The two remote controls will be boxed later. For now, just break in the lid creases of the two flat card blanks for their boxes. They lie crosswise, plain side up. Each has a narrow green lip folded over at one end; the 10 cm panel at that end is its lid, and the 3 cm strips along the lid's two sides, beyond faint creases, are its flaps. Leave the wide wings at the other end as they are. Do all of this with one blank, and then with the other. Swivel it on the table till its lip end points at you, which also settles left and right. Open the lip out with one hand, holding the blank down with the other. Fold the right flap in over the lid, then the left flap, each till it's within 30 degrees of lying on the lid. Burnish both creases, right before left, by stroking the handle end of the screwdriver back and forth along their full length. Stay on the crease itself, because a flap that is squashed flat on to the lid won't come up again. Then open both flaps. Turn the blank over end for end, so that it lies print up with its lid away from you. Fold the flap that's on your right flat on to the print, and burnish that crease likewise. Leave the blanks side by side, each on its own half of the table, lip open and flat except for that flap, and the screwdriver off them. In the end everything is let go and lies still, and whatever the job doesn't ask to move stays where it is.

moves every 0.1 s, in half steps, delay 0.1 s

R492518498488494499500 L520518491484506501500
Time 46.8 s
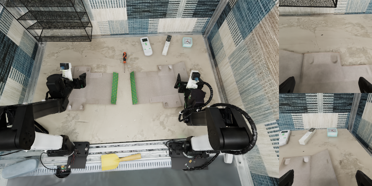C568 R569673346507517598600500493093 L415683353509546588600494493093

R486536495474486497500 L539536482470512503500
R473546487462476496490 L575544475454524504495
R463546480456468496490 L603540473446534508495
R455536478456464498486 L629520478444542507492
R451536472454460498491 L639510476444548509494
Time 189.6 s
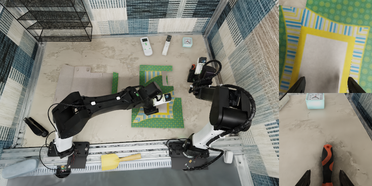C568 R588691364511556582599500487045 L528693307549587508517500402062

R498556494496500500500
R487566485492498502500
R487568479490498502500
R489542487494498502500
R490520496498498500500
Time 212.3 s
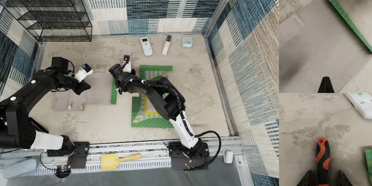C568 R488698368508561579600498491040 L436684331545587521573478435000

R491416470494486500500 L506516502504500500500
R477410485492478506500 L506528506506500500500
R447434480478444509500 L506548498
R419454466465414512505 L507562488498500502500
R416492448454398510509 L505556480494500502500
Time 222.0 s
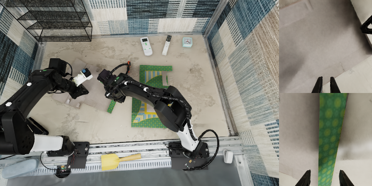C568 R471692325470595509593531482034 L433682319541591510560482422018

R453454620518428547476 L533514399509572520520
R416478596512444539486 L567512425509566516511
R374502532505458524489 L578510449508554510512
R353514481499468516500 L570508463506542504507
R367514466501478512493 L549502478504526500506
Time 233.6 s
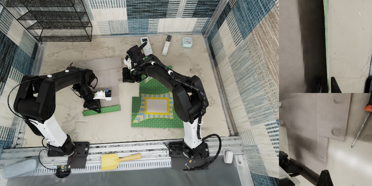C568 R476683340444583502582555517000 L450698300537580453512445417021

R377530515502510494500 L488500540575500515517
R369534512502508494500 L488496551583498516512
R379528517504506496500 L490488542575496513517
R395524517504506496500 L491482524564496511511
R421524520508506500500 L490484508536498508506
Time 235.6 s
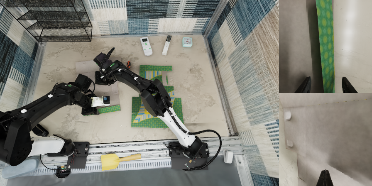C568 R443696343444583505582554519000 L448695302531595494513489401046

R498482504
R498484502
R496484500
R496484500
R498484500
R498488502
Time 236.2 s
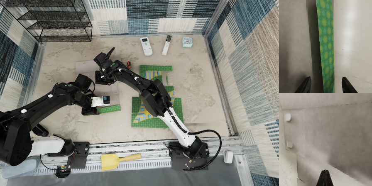C568 R443695344444582506582555519000 L448695302531595494513489401046

R500494502
hold
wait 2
R510498504500498502500 L517496513502498498500
R522494509500494502500 L533494522502494498500
R529514515500492502500 L539502528504492498500
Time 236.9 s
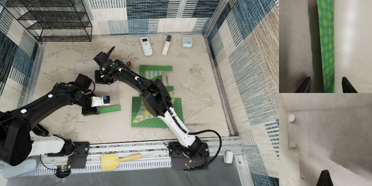C568 R444694345443582507581555519000 L450693303532595495514490401046

R531538515498486502500 L533516526502490498500
R516548505498488502500 L516534509498492500500
R498546490498490500500 L504540496498498502500
R493552482496492500500 L498544490
R489558475496492500500 L495546484
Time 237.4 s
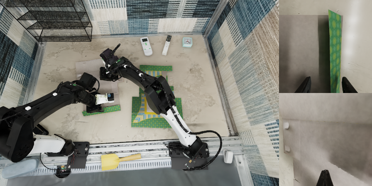C568 R449695350442581509580556521000 L454696305533594497517491402046

R493564472492492498500 L493546488496500504500
R495562472492492496500 L492544490
R491546476494492498500 L494532496
R491542476494492498500 L496520498
R491544474492492496500 L496520498
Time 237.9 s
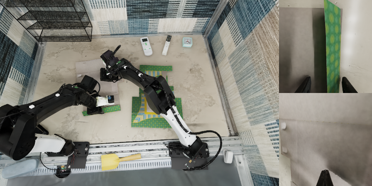C568 R449697350441581509580556521000 L453699304533594496517490402046

R493544474492492496500 L496520498
R493544474492492496500 L496520498
R493544474492492496500 L496520498
R493544474492492496500 L496520498
R493544474492492496500 L496520498
R493544476492492496500 L496520498
R497540480494494496500 L496520498
R500528490496496498500 L496520498
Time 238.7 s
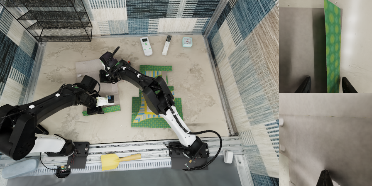C568 R447699348441581506579556523000 L453699304533594496517490402046

R504526492 L496520496
R504524492496500496500 L496520496
R506524492496500494500 L496520498
R508524492496502494500 L496520498
R508524492496502494500 L496520496
R508524492496502494500 L496520496
R508524492496502494500 L496520498
R508522492496502494500 L496520498
R508524492496502494500 L496520498
R508522492496502494500 L496520498
R537566474485502477500 L500502498
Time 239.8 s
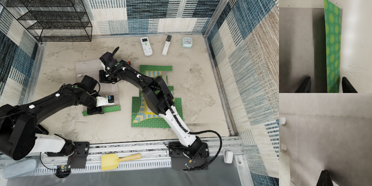C568 R446699348440580506578557524000 L453699304532595496517490402046

R566610453474504461500 L504484500500502502500
R572620451472504457500 L500494492
R576630447468504455500 L499504484498500502500
R566614453472504461500 L497508474
R560600457476504465500 L496508464496498502500
R560600457478504465500 L496502454494498504500
R560600457476504465500 L494498448490500504500
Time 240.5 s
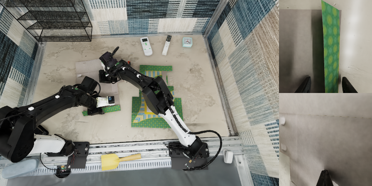C568 R446699348440580505579557523000 L454699302533595498517492402046

R560602457476504465500 L498484458492498504500
R560602457476504465500 L501468474496498502500
R560600457476504465500 L501474470496496502500
R560602457476504465500 L498482462
R560602457476504465500 L500490460
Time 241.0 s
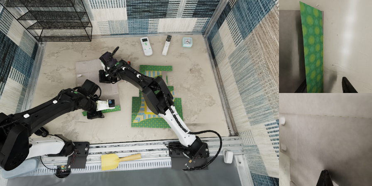C568 R446699348440580505579557523000 L455696296532595496517490402046

R560602457476504465500 L502496456500496500500
R560600457476504465500 L502504458
R560600457476504465500 L504510460500498500500
R560600457476504465500 L502518464
R560600457476504465500 L501522468500500500500
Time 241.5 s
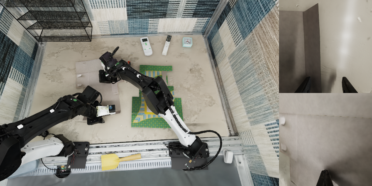C568 R446699348440580505579557523000 L456697289532595495517489402046

R560602457476504465500 L499520478500500500500
R560602457476504465500 L497518486500502500500
R548580464481504471500 L489518479494502502500
R535560472485502477500 L481520475492500506500
R506498490498500496500 L481496477490504506500
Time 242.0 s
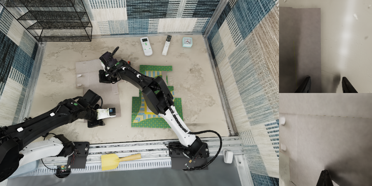C568 R446699348440580505578557523000 L456698288532595496517490402046

R480436509509498514500 L479474479488508507500
R496432502508500508500 L484450507488504505500
R512428495506502504500 L490430540492500502500
R516408493506502506500 L502442550494480494500
R516390493508502508500 L504464536490464490500
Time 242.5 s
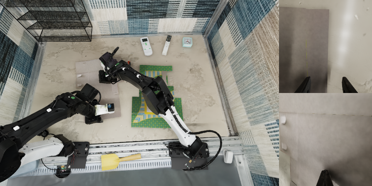C568 R447699346440580504579557523000 L455690295531595497521490403046

R506382502510502510500 L495486516476440489491
R493374514511502513500 L489490516467420486491
R489378520515502515500 L485490523463406486486
R487382523517502517500 L485488529461400486491
R489394524515504515500 L484488533461398486487
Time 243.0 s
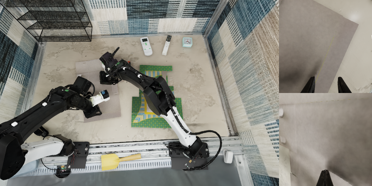C568 R449697344443582502580556522000 L450689299537593497562474426029

R491394522515504515500 L484486537463398484492
R491390516515502513500 L484484539465398484487
R494386510515502513500 L482484541467398484491
R516396497514506499514 L484486545471404485490
R537406486511508484508 L484488551475410487495
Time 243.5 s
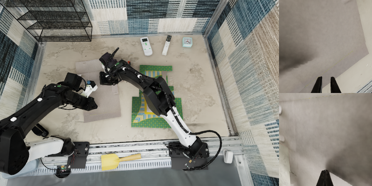C568 R449698342445583501581554522002 L445689306542591503590459484010

R574410455506512464518 L486506539480430489491
R601416428502514448510 L487524527486448491495
R618416405499514438526 L494536510490474494500
R621414395499514434519 L498542490492492496500
R596422406503514444526 L504522490
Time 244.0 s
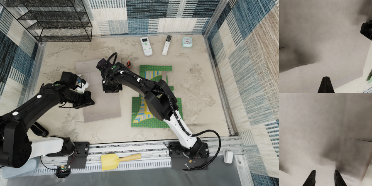C568 R464696325476597496595524519038 L441694310542590506589457516000

R578434417504512454516 L506500496502502496500
R542464452507510476513 L508492502504502496500
R517488481510508494505 L506492500
R512488507510508504500 L506492500
R509478524512510511500 L504492500
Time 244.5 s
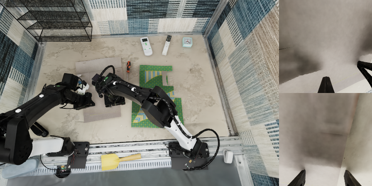C568 R471700311497600493598504520058 L441695310542590506589457516000

R507472524510510508500 L504492500
R507468524510508506500 L504492500
R505468522508508504500 L506492498
R507468524508508504500 L504492500
R507468524508508504500 L502494500
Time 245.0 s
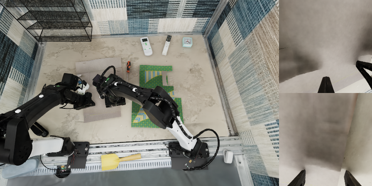C568 R471700311496600493598506520058 L442694310543590507588456516000

R507468524508508504500
R505468524508508504500
R507468524508508504500
R505468520508508504500
R505470520508508504500
R501470516508506504500
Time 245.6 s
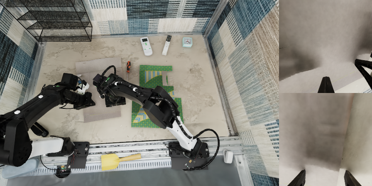C568 R473699313496600495599505516058 L442694310544590507588456516000

R496472506506502506500
R492478500
R494488496
R496500494
R496506494
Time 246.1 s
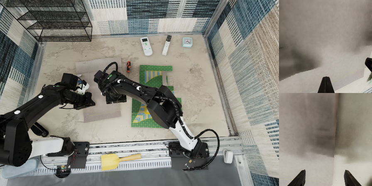C568 R473695314493600498599507515058 L442694310544590507588456516000

R496504494
R496504494
R496504494
R496504496
R498504496
R500504498
R500504498
R500504498
R500504500
R500504500
R500504500
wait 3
R494514498500500502500 L502514500
R486522497502500504500 L502528500502502498500
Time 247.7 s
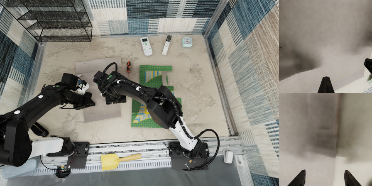C568 R472695314493600498598507516058 L442694310544590507588456516000

R490532500 L502538500
R494536502500500504500 L500544498
R494536500 L498544496496500502500
R494534494498500504500 L494542492496498504500
R478522493498498510500 L481546469485498511500
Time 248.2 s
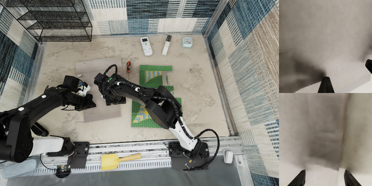C568 R471699314491600499598509516058 L442699309544590507588456515000

R464510490495498516500 L466550446477498521500
R444502491497496524500 L463554436473498523500
R426494491497494532500 L461556428469498525500
R422490491498494534500 L465552438473498523500
R432490491499494528500 L468546449475498521500
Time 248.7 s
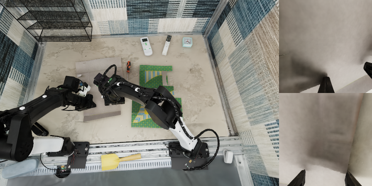C568 R469699313487599499598513517059 L442700309544590507588455515000

R442490493499496524500 L468546449475498521500
R448488498499496522500 L466548448475498521500
R452488496497498522500 L466548448475498521500
R452486496497498520500 L466548448475498521500
R456482494497498518500 L468546449475498521500
R458478494495498516500 L468548449475498521500
R460470492495498516500 L468548449475498521500
R460464492493498516500 L468548449475498521500
R470466497493500512500 L468548449475498521500
R480466501496502508500 L466548448475498521500
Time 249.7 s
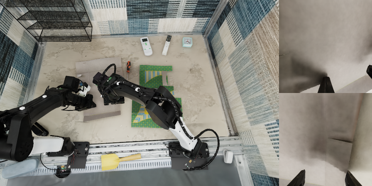C568 R467695313485599497597515517059 L442700309544590507588455515000

R508482504498502496500 L466548448475498521500
R538498508501504482500 L466546448475498521500
R556512511503504474500 L468548449475498521500
R563520517507504470500 L468548449475498521500
R539528518507504484500 L468548449475498521500
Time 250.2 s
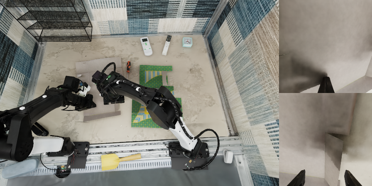C568 R471695313492600498598509517059 L442700309544590507588455515000

R515538513504504494500 L468548449475498521500
R500538506498502506500 L466548448475498521500
R484534507495502514500 L466548448475498521500
R476526499493500518500 L466548448475498521500
R468516491491500520500 L468548449475498521500
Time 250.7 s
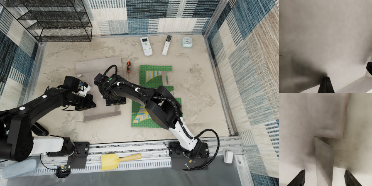C568 R471699313490600497598510516059 L442700309544590507588455515000

R454502490493498524500 L468546449475498521500
R436490493495496528500 L468548449475498521500
R440486493495496526500 L468548449475498521500
R456482494495496518500 L468548449475498521500
R476478501493500512500 L468548449475498521500
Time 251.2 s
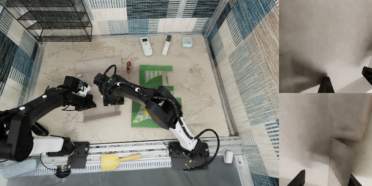C568 R465698311481598494596520517059 L442700309544590507588455515000

R490476508492504508500 L466548448475498521500
R494476506488504507500 L466548448475498521500
R496476504486506507500 L466548448475498521500
R494480504484506507495 L468546449475498521500
R492484504484508509495 L468548449475498521500
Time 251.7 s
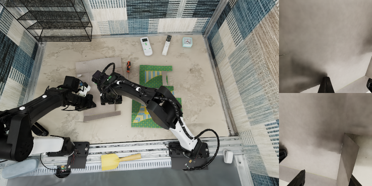C568 R463694311476597490596525516057 L442700309544590507588455515000

R488490501484508509489 L468548449475498521500
R488498499485506511492 L468548449475498521500
R486504497483506513486 L466548448475498521500
R486510497481506517490 L466548448475498521500
R486516501483508517486 L466548448475498521500
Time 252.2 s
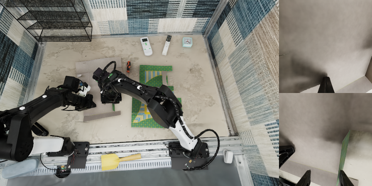C568 R461693310469594483594533511035 L442700309544590507588455515000

R488522503485508515491 L468548449475498521500
R486522505489506516493 L476540459481498517500
R484524509493506516500 L483532469485498511500
R488526503495504512500 L499506488494498500500
R492526498496502508500 L516482507501500488500
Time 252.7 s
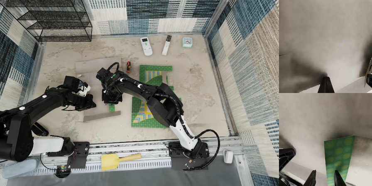C568 R460696310464591480592538507027 L442699309544590507588456515000

R494516500496502506500 L506464492494500496500
R494506502 L497448480488498501500
R496496502 L495436488494500506500
R498488500 L494438496498500508500
R496464502 L480468495495500518514
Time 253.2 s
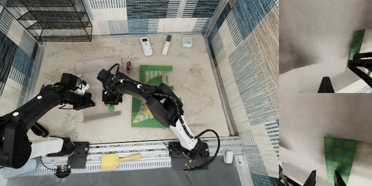C568 R460697310463590479592539507027 L442690309545589506588455515000

R494438504498502506500 L464496492493498528509
R477410517505504522494 L443508485490498544525
R461394530514504539494 L427506483487498557517
R450398534522504555487 L428500499493498558531
R440410539529502569490 L433500511497498556521
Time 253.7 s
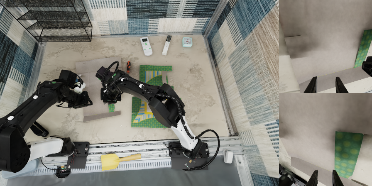C568 R457689311454587483588547508017 L435688308524597504596475515037

R455446526525502561490 L450530508498496542522
R465470522522502553495 L466558500495496532511
R477500513512502537492 L476566489491496518506
R488518507507502526500 L485562485492494510500
R492514508503502518500 L490534494496494504500
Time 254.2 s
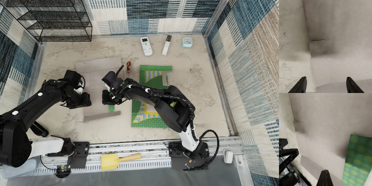C568 R456693309439578488578562511000 L430694307509600501599491514058

R496514504502500510500 L494514502500494504500
R490494510502500510500 L494508504500496504500
R487484513502500510500 L494508502498496504500
R489486514502500510500 L494508500498496504500
R489486514502500510500 L494508500498496504500
